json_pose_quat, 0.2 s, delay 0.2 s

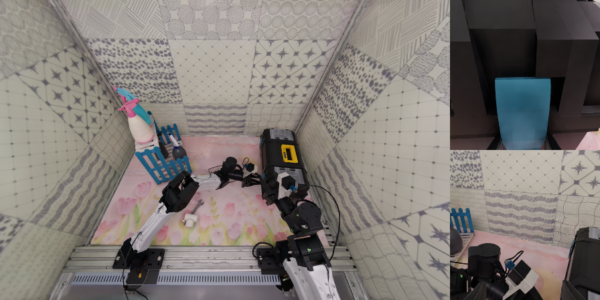R 236 -236 287, 94 34 1, 34 -94 0, 60. L 332 -250 89, -19 -98 -9, -98 19 0, 33. Camera -47 -60 802, 64 -1 -77, 0 -100 0
{"right": {"position": [0.236, -0.236, 0.287], "rotation": [0.121, -0.693, -0.123, -0.700], "gripper": 0.060}, "left": {"position": [0.332, -0.250, 0.089], "rotation": [0.519, 0.472, -0.569, 0.428], "gripper": 0.033}}

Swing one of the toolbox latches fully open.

{"left": {"position": [0.325, -0.230, 0.090], "rotation": [0.474, 0.524, -0.525, 0.474], "gripper": 0.000}}
